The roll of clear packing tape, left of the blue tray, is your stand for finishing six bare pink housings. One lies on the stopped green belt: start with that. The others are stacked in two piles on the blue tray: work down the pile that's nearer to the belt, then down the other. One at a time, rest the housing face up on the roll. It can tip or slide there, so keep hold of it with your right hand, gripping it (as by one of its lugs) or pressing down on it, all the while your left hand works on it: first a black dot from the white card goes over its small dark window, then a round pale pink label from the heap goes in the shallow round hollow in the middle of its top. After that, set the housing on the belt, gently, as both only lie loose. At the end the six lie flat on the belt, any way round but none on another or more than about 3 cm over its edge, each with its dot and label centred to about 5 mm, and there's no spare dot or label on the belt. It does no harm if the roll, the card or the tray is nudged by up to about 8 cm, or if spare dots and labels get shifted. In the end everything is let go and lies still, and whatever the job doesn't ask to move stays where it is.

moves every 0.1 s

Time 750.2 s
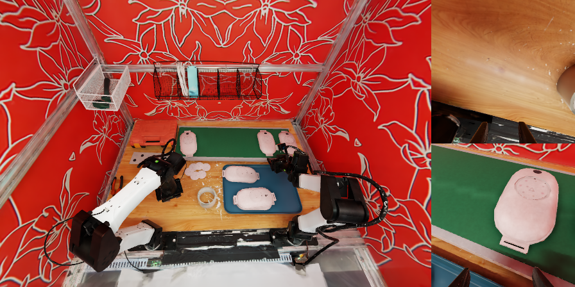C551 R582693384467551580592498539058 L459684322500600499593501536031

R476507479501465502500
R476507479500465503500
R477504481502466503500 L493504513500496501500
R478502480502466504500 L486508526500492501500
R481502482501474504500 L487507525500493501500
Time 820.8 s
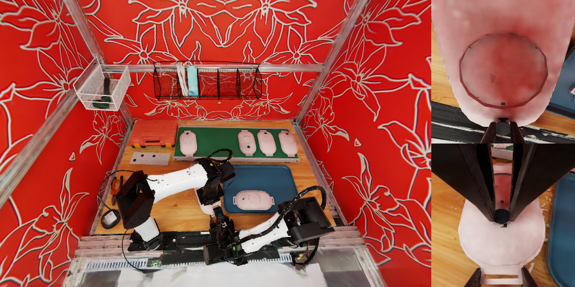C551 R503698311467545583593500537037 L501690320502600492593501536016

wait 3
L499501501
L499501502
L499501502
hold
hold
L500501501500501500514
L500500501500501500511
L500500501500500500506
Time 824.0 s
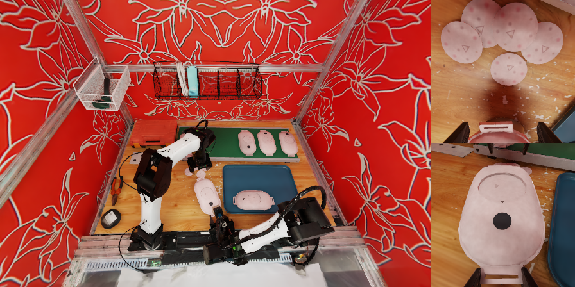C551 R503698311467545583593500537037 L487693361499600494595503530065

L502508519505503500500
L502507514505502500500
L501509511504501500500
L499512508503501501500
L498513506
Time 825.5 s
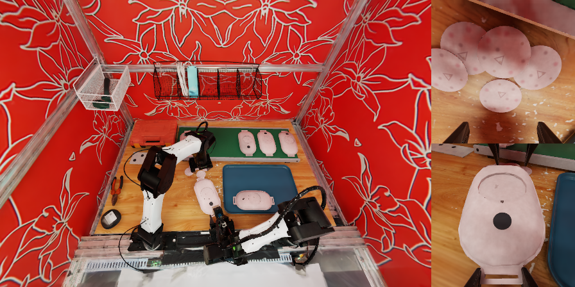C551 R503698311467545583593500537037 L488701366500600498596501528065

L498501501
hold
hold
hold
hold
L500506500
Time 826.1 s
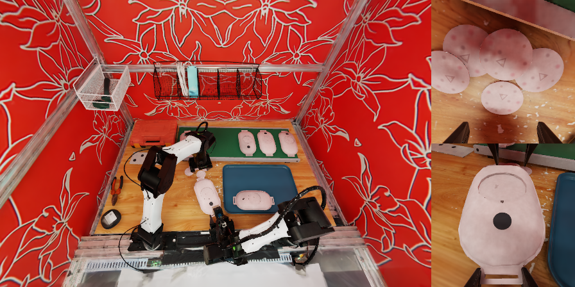C551 R503698311467545583593500537037 L487701366499600499596501528065

L499511500
L499516500
L500516501
L501511502
L502508503
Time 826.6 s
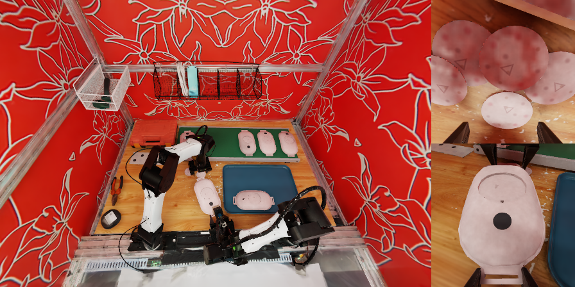C551 R503698311467545583593500537037 L486707365498600497596502528065

L502507503
L502508503
L501509502
L501507502
L501507502
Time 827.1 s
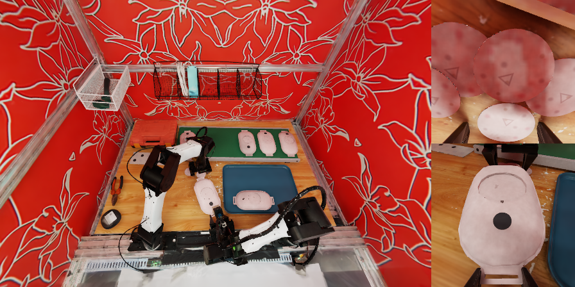C551 R503698311467545583593500537037 L486710365499600498596502528065

L502507502
L501507501
L501507500
L501507500
L501507500
L501507500
L501507500
L501507500
L501507500500500500477
L501507500500499500477
L500506499500499500488
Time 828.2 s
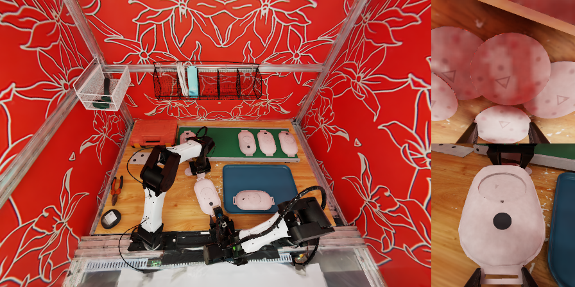C551 R503698311467545583593500537037 L487710366499600499596501527049

L499505498499499500494
L499505498499500500494
L499505498499500500494
L499505498499499500504
L499506498
L499505498
L499505498
L499505498
L499505498
L499505498
L499505498
L499505498
L499505498
L499505498
L499505498
L499505498
L499492498
L499478498
L499459496
L500441496
L500431483
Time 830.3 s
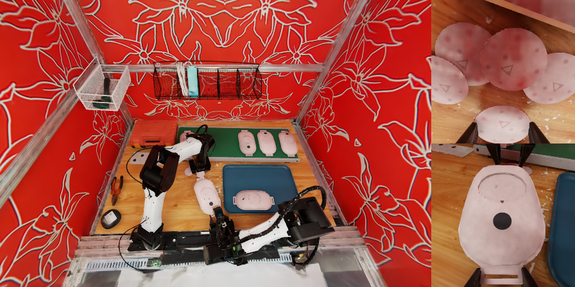C551 R503698311467545583593500537037 L486704366498600497596503528049

L498427468503497498500
L496442454501496499500
L496461447500496500500
L495478444498495501500
L496486460498495501500
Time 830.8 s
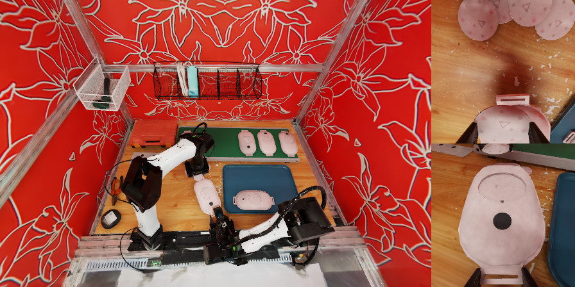C551 R503698311467545583593500537037 L484689350498600497596502529049

L503485464500495499500
L509484464502495498500
L511484455502495498500
L510484466503495498500
L516486476502494498500
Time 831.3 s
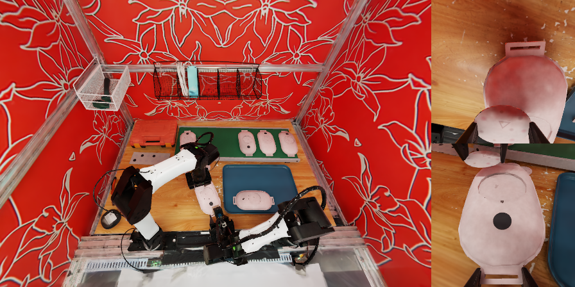C551 R503698311467545583593500537037 L487687337498600497595503530049

L521489483501494498500
L524491484501495499500
L525491485501496499500
L522491490501495498500
L516491493501495498500
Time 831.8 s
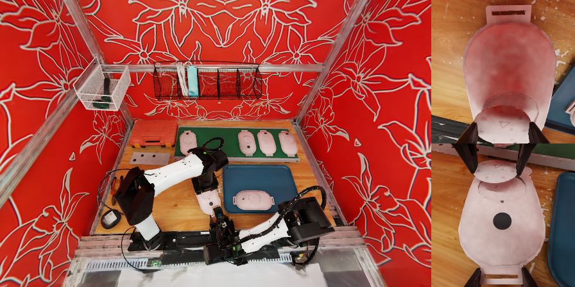C551 R503698311467545583593500537037 L495687331498600498594503533049

L511493496501496498500
L508496498501497498500
L507497499501498498500
L506499499
L505500498
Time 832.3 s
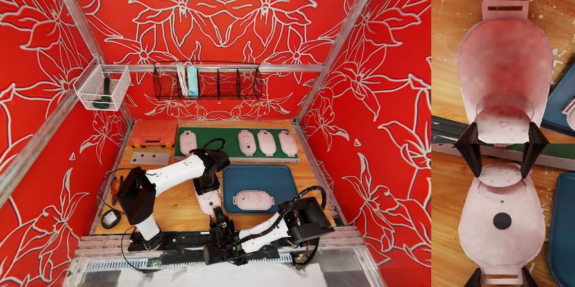C551 R503698311467545583593500537037 L496687331498600498593502535049

L504501497
L504501497
L504500497
L504500497
L504500497
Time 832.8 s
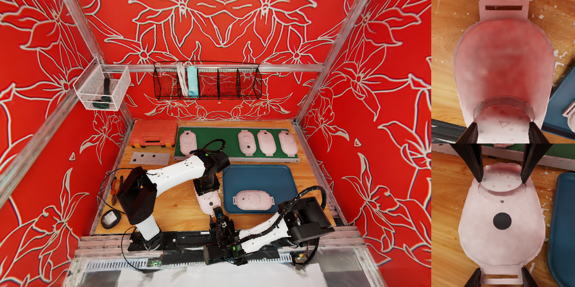C551 R503698311467545583593500537037 L496689331498600498593502536049

L503499497
L503499497
L503498496
L503498496
L503497497
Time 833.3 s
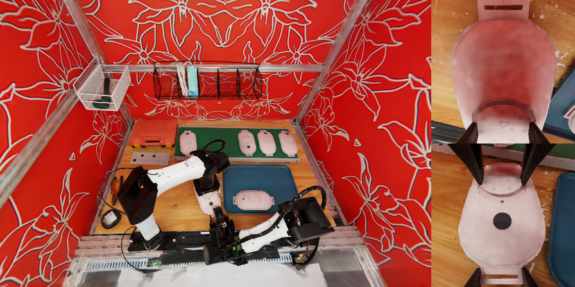C551 R503698311467545583593500537037 L496689331499600498593502536049

L503497497
L503497497
L503497496
L503497497
L502497498
L501497499
L501497499
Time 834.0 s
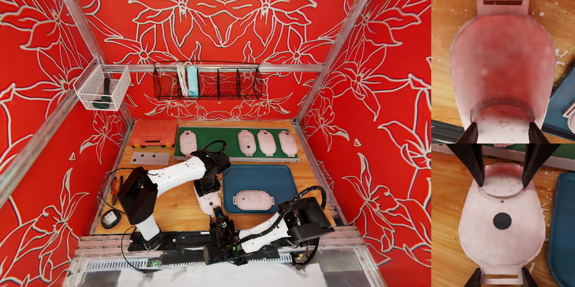C551 R503698311467545583593500537037 L497689331499600498593502536049

L501497499
L501497499
L500497500
L500497500
L501497500
L501497500
L501497501
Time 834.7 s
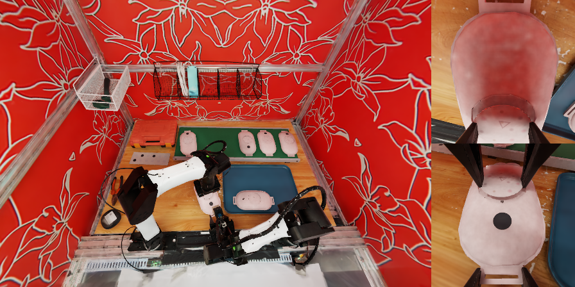C551 R503698311467545583593500537037 L497689330498600498593502536049

L501497501
L501498501
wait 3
L500500501
L499501502
L499501502
L500502501
L500501501501500500514
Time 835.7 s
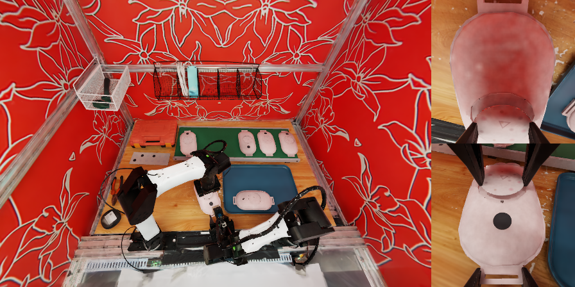C551 R503698311467545583593500537037 L497689330499600498593502536051

L500502501501500500510
L500502501501500500506
L500502501
L500502501
L499502501
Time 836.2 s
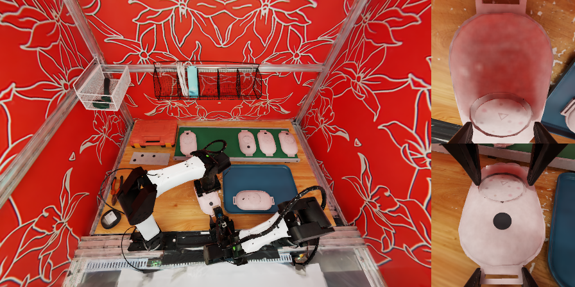C551 R503698311467545583593500537037 L497689331499600499593501536059

L499502500
L497492499
L495483499
L480482496
L467484493500501501500
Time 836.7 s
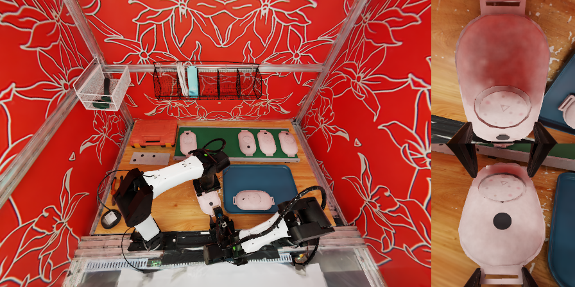C551 R503698311467545583593500537037 L496685330501600500593499536059

L458489491
R500495500 L451497488498505504472
R500490500 L451502487497509504472
R500486500 L452503487497511504485
R500477501501500500490 L453502487498516504500
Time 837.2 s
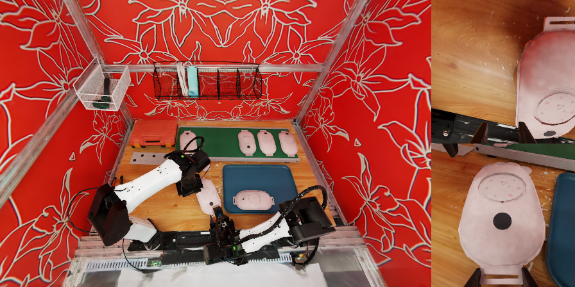C551 R503697311467546582593499537037 L478682327501600501594498533031

R499468503 L454502487498520503500
R499468503502501502490 L462503488498519503500
R502468514503502502490 L461503487497522503500
R507471525504503500490 L460503487497526503500
R511478537504505499490 L470503489497521503500
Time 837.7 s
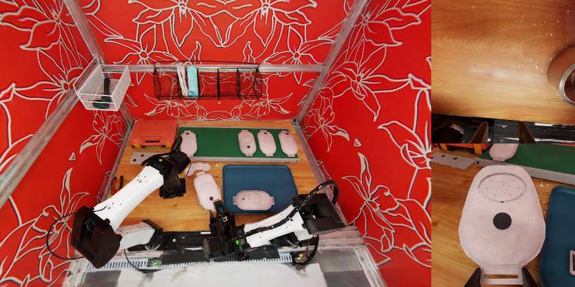C551 R503687315468545583593501535037 L462682323501600502599499514031

R512485542503505499490 L484503491497515503500
R512494542502504499490 L495503494497510502500
R510497541502504500490 L497504496497506502500
R508495540502503501490 L497504496497504502500
R506492541502503503490 L498503496497503502500
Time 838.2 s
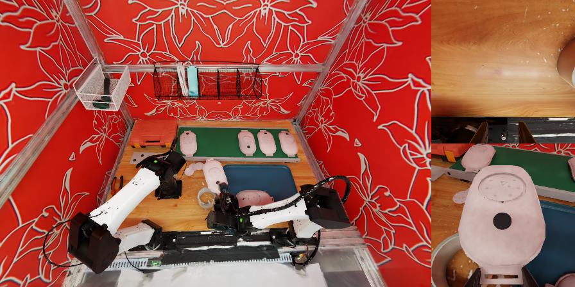C551 R510687333478546586596497526037 L459682322501600502600499503031

R501491528502501504490 L498503497497501501500
R500490529502501504490 L499502498
R501490533502502504490 L499502499
R501491528502501504490
R505491534502503504490
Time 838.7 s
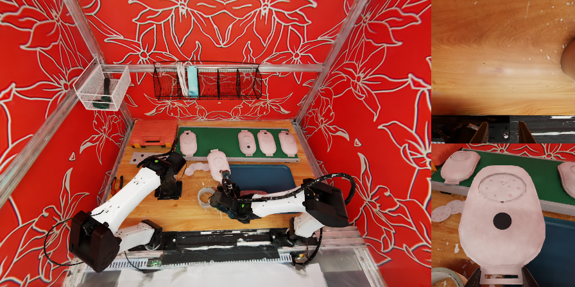C551 R513686346483545587598497521037 L459683321500600500600501502031

R504492535502502504490
R501492529502501504490
R502492533503502504490
R502494535503502503490
R499495530502502503490
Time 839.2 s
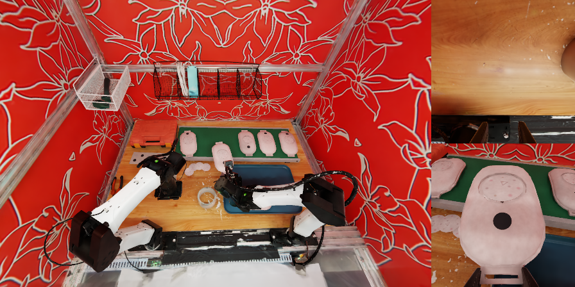C551 R518685358488545588599496515037 L459683321499600499600501502031

R500494535502503504490
R498490539503502505490
R494487534504501506490
R496487538504502506490
R496487540504502505490
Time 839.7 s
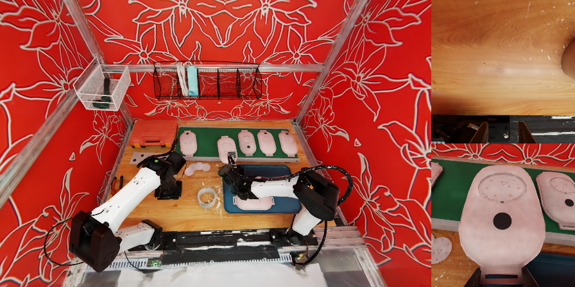C551 R522686371494547588599495509037 L459683321499600499600501502031

R494488535504501506490
R498487539504502506490
R498488541504502505490
R496488537504502505490
R497491540505502505490
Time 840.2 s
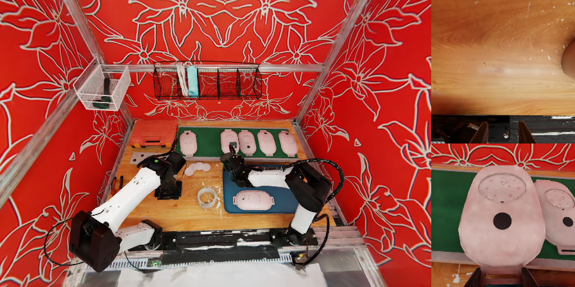C551 R525686384499547588600495503037 L459683321499600499600501502031

R498495541505502505490
R496495535505501505490
R496504529505501505490
R493510521506500506490
R491508517506499506490
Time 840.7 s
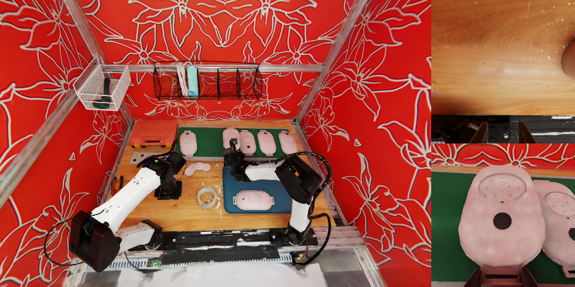C551 R527693393503548588600494500037 L459683321499600499600501502031

R491506513506499506490
R493501511506499506490
R493502510506500506490
R494507507505500505490
R496509506504500504490
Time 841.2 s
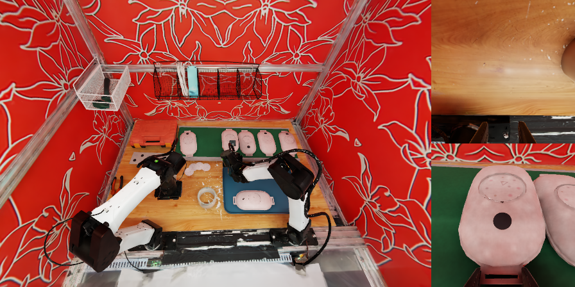C551 R526697395502547588600496500037 L459683321499600499600501502031

R496507505504500505490
R496504505504500505490
R496504504504499505490
R496505504503499505490
R497506504503500505490
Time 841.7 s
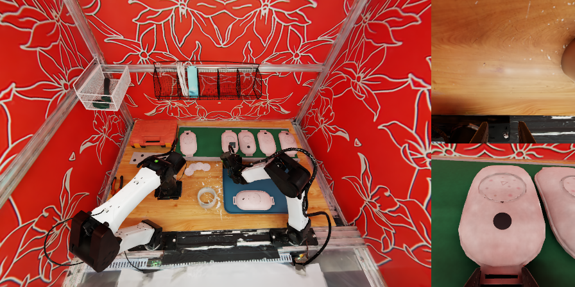C551 R526700395501547588600496500037 L459683321499600499600501502031

R496504504503500504490
R497504504503500504490
R498503503502500503490
R498503503502500503490
R498503502502500503490
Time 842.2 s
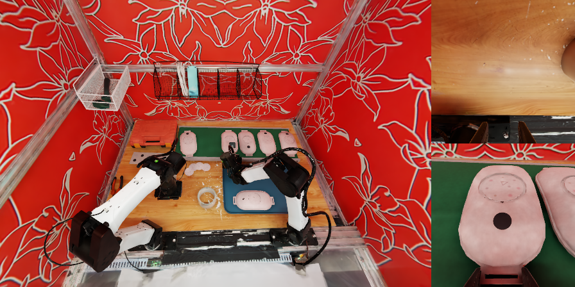C551 R526701395501546589600497500037 L459683321499600499600501502031

R498503503502500503490
R498503502502500503490
R499503501
R500503500
R500502500
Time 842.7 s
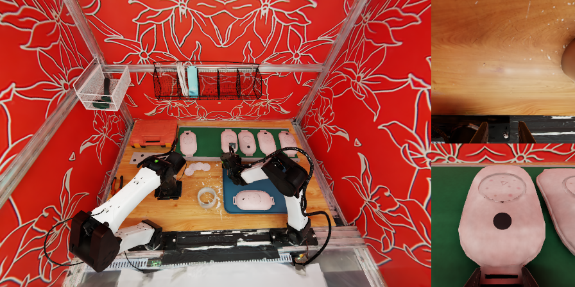C551 R525701396500544590600500500037 L459683321499600499600501502031

R500502500
R500502500
R500502500
R500502500
R500502500
R500502500
R500502500
R500502500
R500501500499499499514
R500499500
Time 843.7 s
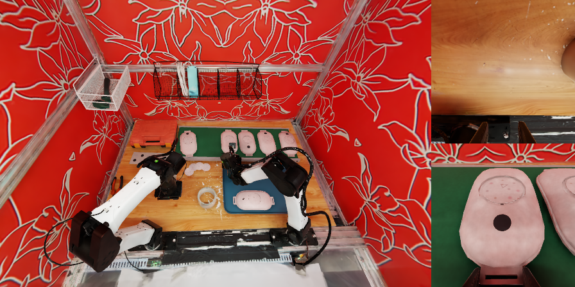C551 R525701396500544590600501500044 L459683321499600499600501502031

R500499500499499499519
R500500499499500499509
R502500499
R503500499
R503500499499501497500
R503500499499501497500
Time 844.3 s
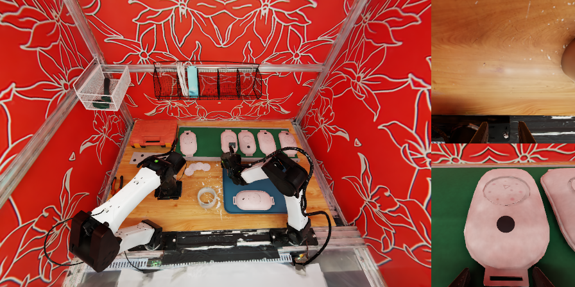C551 R524701396498544590600502502058 L459683321499600499600501502031

R503491489
R503482479
R506471477499499498500
R507461479500497499500
R511464478500490499500
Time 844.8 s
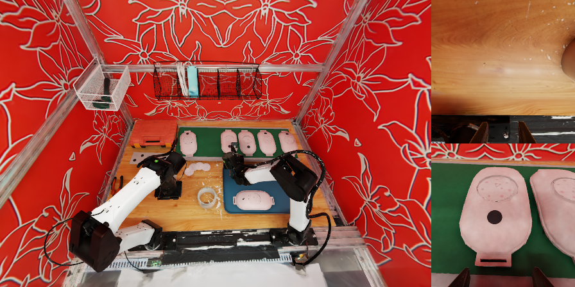C551 R528695391499547588600498502058 L459683321499600499600501502031

R516476473499483498500
R520491467496477495500
R521495469496474495500
R516491471497472497500
R512489470498470498500
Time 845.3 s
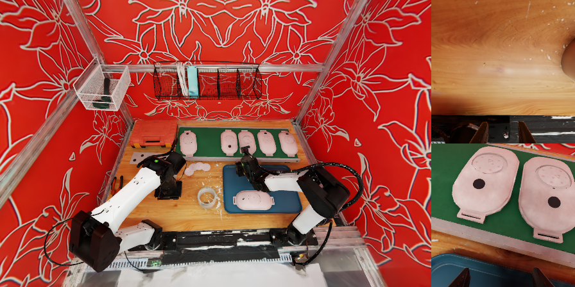C551 R541695379484556581597492525058 L459683321499600499600501502031

R510489469498469497500
R510493466498468496500
R511496464497467496500
R513498463496467495500
R512499462496467495500 L493503513501500501500
